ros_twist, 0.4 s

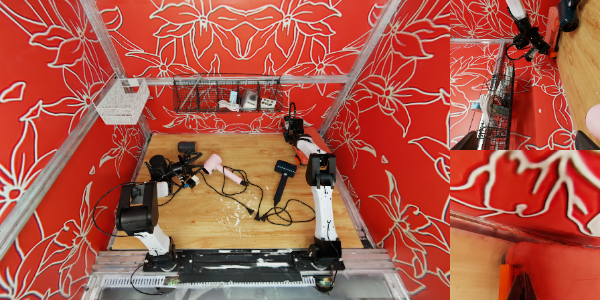R 686 -343 72, 79 -19 -58, 8 -91 41, 0. L 369 185 210, 42 -91 -1, -1 0 -100, 85. Camera -137 68 877, 65 0 -76, -1 -100 -1

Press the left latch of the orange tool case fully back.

right_twist: {linear: {x: 0.001, y: 0.000, z: 0.004}, angular: {x: 0.00, y: -0.01, z: -0.01}}
right_gripper: {position: 0.000}
left_twist: {linear: {x: 0.000, y: 0.000, z: 0.000}, angular: {x: 0.00, y: 0.00, z: 0.00}}
left_gripper: {position: 0.085}
